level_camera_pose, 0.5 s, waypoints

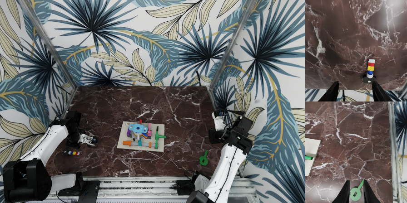R 310 666 333, -7 77 63, 99 0 10, 22. L -416 804 326, -18 98 7, -7 6 -100, 52. Camera 890, 1 79 62, 100 -1 0
R578667333493577563599500510022 L396701331482598507493506400052

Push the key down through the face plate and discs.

R578666333495577564600499509022 L389705322470595503493501400042
